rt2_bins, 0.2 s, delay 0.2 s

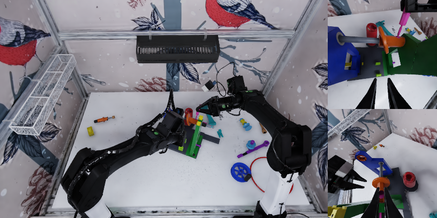R 425 -92 225, 14 88 -45, 82 -36 -44, 11. L 333 -3 162, 54 -43 -72, -46 -87 18, 22. Camera -126 71 876, 65 0 -76, -1 -100 0

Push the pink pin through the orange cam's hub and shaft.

0 128 128 128 128 128 128 236 128 128 128 128 128 128 193
